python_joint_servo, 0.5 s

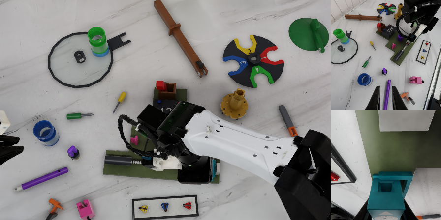R joints 52 112 79 -69 8 -32, 202 -77 42, -3 -27 -96, 100 -9 -1, 36. L joints 34 66 61 -87 52 92, 200 281 224, 41 -67 -62, -85 -52 0, 15. Camera -10 16 853, 41 -1 -91, -1 -100 1
right.servo_j([0.906, 1.961, 1.371, -1.204, 0.140, -0.557])
right.gripper.move(0.036)
left.servo_j([0.598, 1.157, 1.072, -1.520, 0.900, 1.614])
left.gripper.move(0.015)

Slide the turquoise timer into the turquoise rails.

right.servo_j([0.879, 1.986, 1.407, -1.212, 0.148, -0.589])
right.gripper.move(0.000)
left.gripper.move(0.014)
